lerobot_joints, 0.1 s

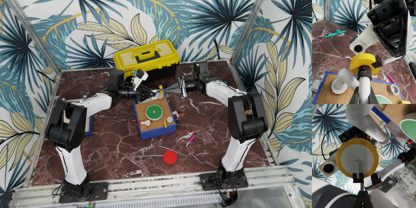R joints 9 104 70 -10 -81 100, 362 -76 226, -5 99 -10, -80 -10 -59, 4. L joints -24 112 71 12 58 4, 386 -22 176, 6 -97 -25, -92 -16 37, 13. Camera -139 -7 882, 55 -3 -84, -8 -100 -1
{"right_j1.pos": 9.3, "right_j2.pos": 103.5, "right_j3.pos": 70.2, "right_j4.pos": -9.9, "right_j5.pos": -81.1, "right_j6.pos": 99.8, "right_grip.pos": 4, "left_j1.pos": -23.7, "left_j2.pos": 111.5, "left_j3.pos": 71.3, "left_j4.pos": 11.8, "left_j5.pos": 58.4, "left_j6.pos": 3.6, "left_grip.pos": 14}

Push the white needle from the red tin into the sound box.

{"right_j1.pos": 8.9, "right_j2.pos": 104.0, "right_j3.pos": 71.2, "right_j4.pos": -11.4, "right_j5.pos": -81.3, "right_j6.pos": 97.3, "right_grip.pos": 0, "left_j1.pos": -23.7, "left_j2.pos": 111.5, "left_j3.pos": 71.3, "left_j4.pos": 11.8, "left_j5.pos": 58.4, "left_j6.pos": 3.6, "left_grip.pos": 0}
